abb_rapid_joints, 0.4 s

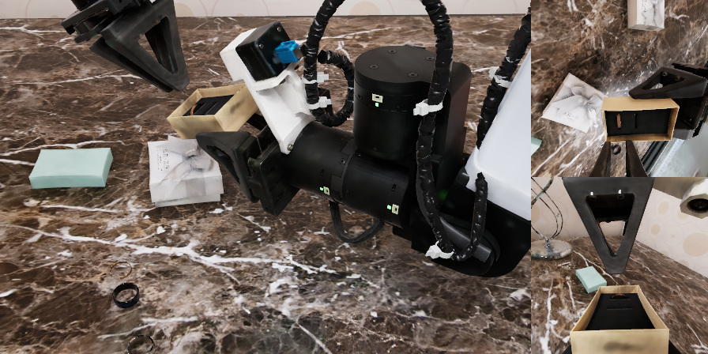R joints 53 109 27 75 2 -12, 266 46 110, 61 78 -11, 78 -59 20, 46. L joints -23 102 85 -68 31 17, 289 96 149, -11 -51 -85, -61 -64 46, 14. Camera -146 9 397, 76 0 -65, 0 -100 -1
T_ROB_R: MoveAbsJ [53.4,108.7,27.2,75.2,1.7,-12.1], vmax, fine, tool0;
T_ROB_R: g_MoveTo 46.0;
T_ROB_L: MoveAbsJ [-22.9,102.2,85.1,-67.9,31.1,16.6], vmax, fine, tool0;
T_ROB_L: g_MoveTo 13.9;

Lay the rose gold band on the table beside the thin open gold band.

T_ROB_R: g_MoveTo 43.7;
T_ROB_L: MoveAbsJ [-24.7,103.7,86.4,-68.0,29.2,14.0], vmax, fine, tool0;
T_ROB_L: g_MoveTo 14.9;
